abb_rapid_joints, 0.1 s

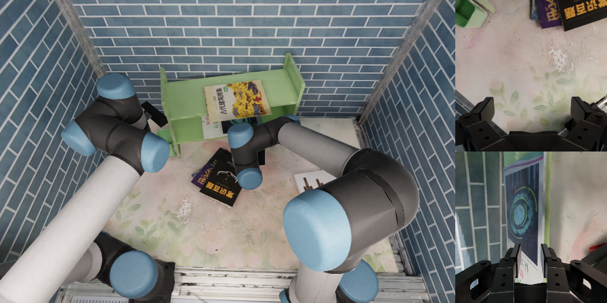R joints -154 -76 109 -6 -255 -83, 508 22 169, 88 15 -45, -44 -8 -89, 23. L joints -204 -116 116 -89 -90 18, 328 302 304, -3 0 -100, -68 -74 2, 85. Camera -113 29 1000, 55 3 -83, 2 -100 -2
T_ROB_R: MoveAbsJ [-154.0,-75.9,108.8,-5.6,-255.1,-82.7], vmax, fine, tool0;
T_ROB_R: g_MoveTo 23.1;
T_ROB_L: MoveAbsJ [-204.4,-116.1,115.9,-88.6,-90.4,18.5], vmax, fine, tool0;
T_ROB_L: g_MoveTo 84.9;

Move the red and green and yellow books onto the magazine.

T_ROB_R: MoveAbsJ [-150.9,-85.5,117.8,-14.5,-251.5,-84.4], vmax, fine, tool0;
T_ROB_R: g_MoveTo 38.2;
